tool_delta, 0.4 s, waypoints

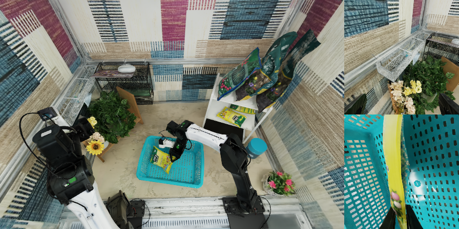R -1 807 321, -32 87 -38, 38 48 79, 16. L -376 420 298, -54 21 81, 83 0 55, 94. Camera 895, -1 78 63, 100 1 0

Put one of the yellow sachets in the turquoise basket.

R489506533524491497484 L500500500
